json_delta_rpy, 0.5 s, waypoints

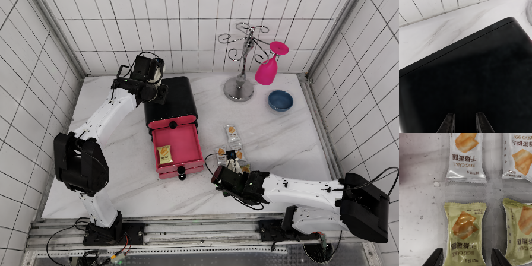R 174 -112 50, 50 7 -87, 17 -99 2, 47. L 469 149 201, 60 -19 -78, -31 -95 0, 22. Camera -109 22 884, 50 -2 -86, -3 -100 1

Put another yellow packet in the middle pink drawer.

{"right": {"position": {"x": 8.1, "y": 3.0, "z": -38.4}, "rotation": {"roll": 0.2, "pitch": -0.1, "yaw": 0.0}, "grip": 0.52}, "left": {"position": {"x": -5.4, "y": 0.1, "z": -22.5}, "rotation": {"roll": 1.3, "pitch": 3.5, "yaw": -0.5}, "grip": 0.23}}
